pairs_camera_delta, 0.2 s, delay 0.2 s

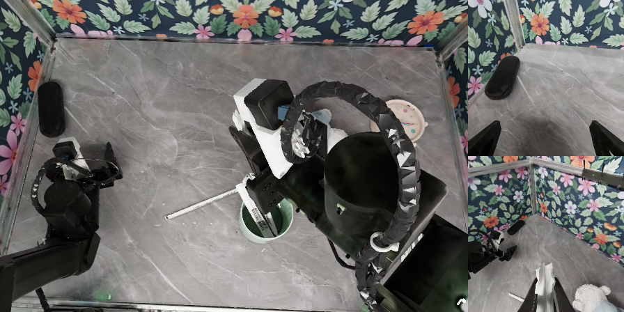R 10 -31 376, -62 -54 57, 74 -64 20, 15. L -341 -10 712, -22 -79 57, 97 -19 12, 96. Camera 762, -1 -31 -95

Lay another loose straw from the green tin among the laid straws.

R: position x=-4 y=+0 z=+13 rotation rx=-1.3 ry=+1.2 rz=-0.4 grip=-3 | L: position x=+0 y=+0 z=+0
